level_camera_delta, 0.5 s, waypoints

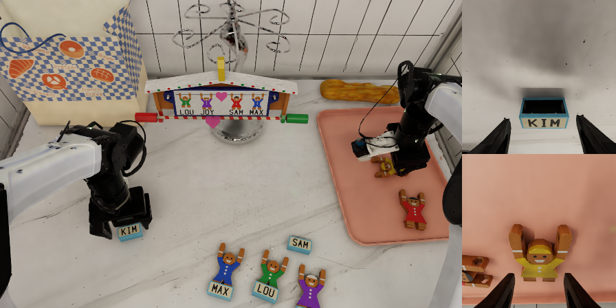R 405 677 432, 17 98 0, 2 0 100, 53. L -211 680 264, 3 98 -18, 97 2 26, 69. Camera 714, 1 83 56, 100 -1 0

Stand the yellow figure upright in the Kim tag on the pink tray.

R501517501501500501501 L501517500501501499501
